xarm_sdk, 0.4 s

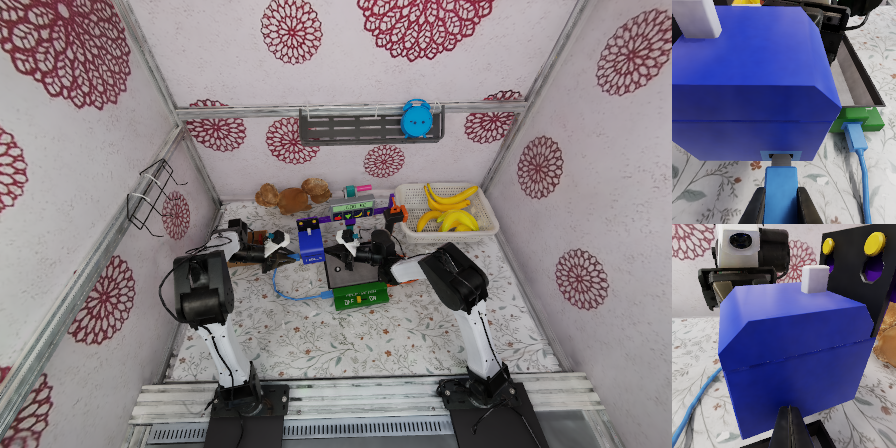R 400 89 125, 22 97 -9, 97 -21 6, 0. L 382 213 120, 15 -88 -45, -99 -14 -5, 20. Camera -121 67 881, 64 -1 -77, -3 -100 -2
right.set_servo_cartesian([400.0, 89.3, 124.8, 144.6, -83.6, 112.9])
right.set_gripper_position(0)
left.set_servo_cartesian([381.8, 213.0, 120.5, -173.7, -62.9, -87.5])
left.set_gripper_position(189)

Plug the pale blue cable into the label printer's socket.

right.set_servo_cartesian([399.9, 89.3, 124.7, 145.1, -83.6, 112.4])
left.set_servo_cartesian([383.3, 207.2, 121.7, -173.2, -63.0, -88.0])
left.set_gripper_position(0)
